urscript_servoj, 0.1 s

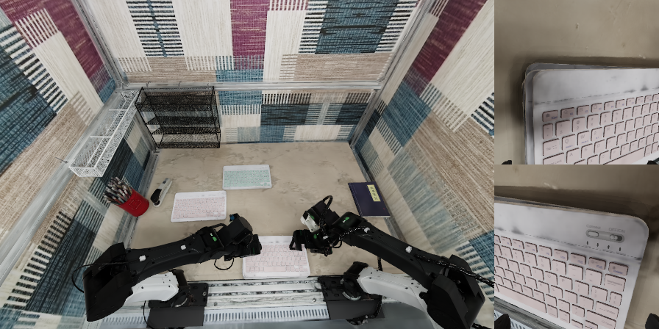R joints 35 61 34 -49 -19 38, 128 -149 74, -2 40 -92, -2 -92 -40, 93. L joints -59 69 35 -27 5 -63, 131 57 77, 16 -46 -87, 1 -88 47, 93. Camera -114 66 884, 63 -2 -78, -3 -100 0
servoj([0.6187, 1.0624, 0.6000, -0.8569, -0.3383, 0.6633]) # right
rq_move(0) # right
servoj([-1.0344, 1.1989, 0.6128, -0.4674, 0.0805, -1.1041]) # left
rq_move(0) # left

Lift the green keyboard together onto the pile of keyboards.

servoj([0.6234, 1.0561, 0.6058, -0.8369, -0.3360, 0.6664]) # right
servoj([-1.0356, 1.1906, 0.6147, -0.4661, 0.0798, -1.1011]) # left
